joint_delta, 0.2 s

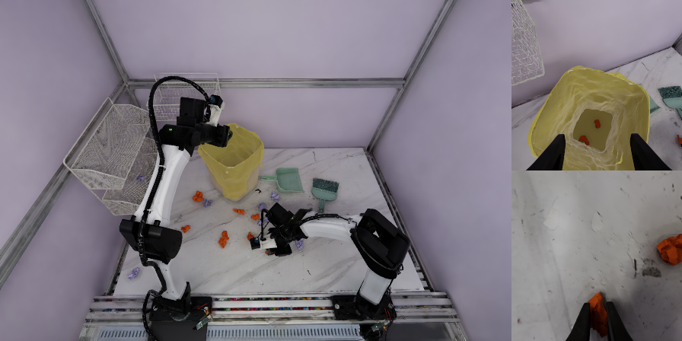R joints 48 103 58 -31 -20 -52, 189 1 20, -10 39 -91, 97 23 0, 14. L joints -12 105 125 -57 11 6, 476 170 368, 72 -36 -60, -42 -91 3, 58. Camera -127 61 904, 63 -1 -78, -1 -100 0

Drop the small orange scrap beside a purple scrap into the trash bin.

R495496501498498499490 L506437446449427402501
